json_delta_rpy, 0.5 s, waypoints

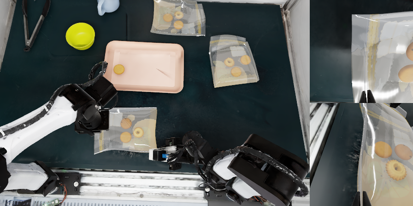R 114 -35 24, 11 87 -48, 97 1 23, 2. L 177 153 70, -6 -2 -100, 9 -100 1, 2. Camera -23 -38 918, 33 1 -94, 3 -100 0

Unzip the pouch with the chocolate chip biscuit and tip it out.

{"right": {"position": {"x": -3.0, "y": -3.7, "z": -7.1}, "rotation": {"roll": -1.4, "pitch": 0.8, "yaw": 0.0}, "grip": 0.00}, "left": {"position": {"x": 1.6, "y": -12.2, "z": 35.0}, "rotation": {"roll": 10.8, "pitch": 0.9, "yaw": 0.9}, "grip": 0.00}}
